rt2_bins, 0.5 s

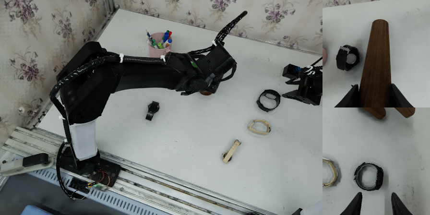R 424 -234 118, 26 53 -81, 96 -2 29, 44. L 388 29 121, 70 -7 -71, -14 -99 -4, 49. Camera -100 14 714, 47 17 -87, 33 -94 -1

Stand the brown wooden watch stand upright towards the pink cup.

0 128 128 128 128 128 128 136 123 120 124 137 114 136 131
